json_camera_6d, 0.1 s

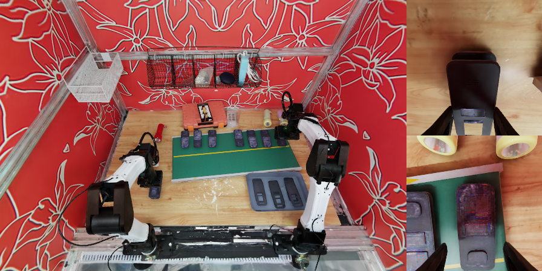R 430 9 995, 3 33 94, 100 3 -4, 68. L -231 236 864, 2 63 78, 100 -2 -2, 47. Camera 864, -2 -61 -79
{"right": {"position": [0.430, 0.009, 0.995], "rotation": [0.042, -0.945, 0.326, 0.999, 0.030, -0.042], "gripper": 0.068}, "left": {"position": [-0.231, 0.236, 0.864], "rotation": [0.000, -0.779, 0.627, 1.000, -0.015, -0.019], "gripper": 0.047}}

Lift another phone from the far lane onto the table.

{"right": {"position": [0.430, 0.013, 1.006], "rotation": [0.017, -0.950, 0.311, 1.000, 0.010, -0.025], "gripper": 0.069}, "left": {"position": [-0.231, 0.237, 0.871], "rotation": [0.004, -0.788, 0.616, 1.000, -0.012, -0.022], "gripper": 0.002}}
